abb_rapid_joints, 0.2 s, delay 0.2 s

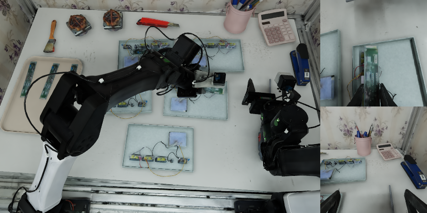R joints 2 90 9 72 10 0, 351 -312 128, 98 -12 -14, -12 -99 2, 95. L joints -43 133 103 -25 23 54, 375 -133 64, 13 -63 -76, -95 14 -27, 23. Camera 5 -5 718, 42 1 -91, 0 -100 -1
T_ROB_R: MoveAbsJ [1.5,90.0,9.0,71.7,9.9,-0.1], vmax, fine, tool0;
T_ROB_R: g_MoveTo 95.4;
T_ROB_L: MoveAbsJ [-43.3,133.0,103.0,-24.8,22.8,54.0], vmax, fine, tool0;
T_ROB_L: g_MoveTo 22.8;

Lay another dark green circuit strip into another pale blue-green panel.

T_ROB_L: MoveAbsJ [-43.4,132.8,102.7,-23.6,22.7,53.9], vmax, fine, tool0;
T_ROB_L: g_MoveTo 12.7;
